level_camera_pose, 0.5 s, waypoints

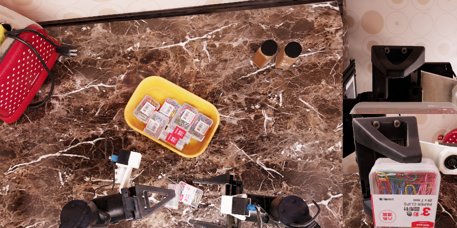R 50 735 -25, -99 2 11, 11 3 99, 76. L -11 728 -12, 97 1 23, 0 -100 3, 68. Camera 951, -1 98 22, 100 1 0
R513684244401502511511503599076 L497682247597501523500400503068

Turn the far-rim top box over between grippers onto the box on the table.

R502682246401498514514501599077 L497682247597501523500400503057
